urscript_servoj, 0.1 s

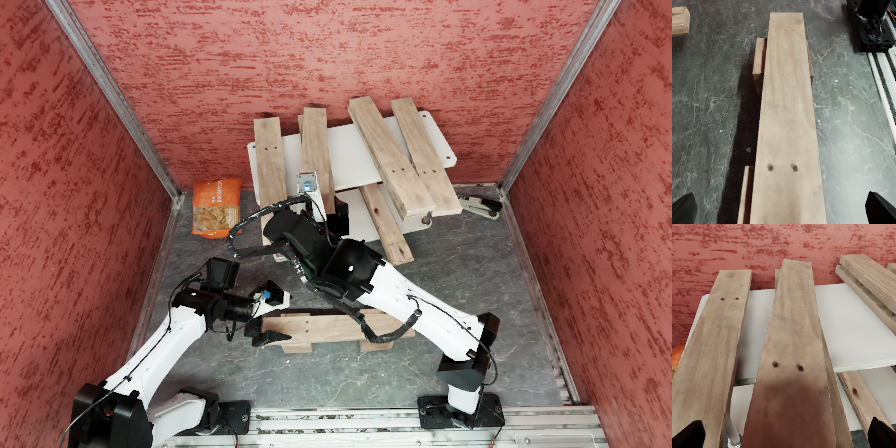R joints 61 106 124 -52 52 28, 336 29 425, 95 6 -32, 7 -100 1, 92. L joints -16 71 44 -41 53 61, 197 107 168, 0 -83 -55, -100 -1 2, 93. Camera -99 -18 1005, 56 0 -83, -3 -100 -2
servoj([1.0589, 1.8533, 2.1658, -0.9006, 0.9152, 0.4911]) # right
rq_move(4) # right
servoj([-0.2792, 1.2320, 0.7755, -0.7222, 0.9227, 1.0659]) # left
rq_move(0) # left

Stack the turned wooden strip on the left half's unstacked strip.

servoj([1.0607, 1.8274, 2.0939, -0.8573, 0.9233, 0.4991]) # right
rq_move(0) # right
rq_move(1) # left
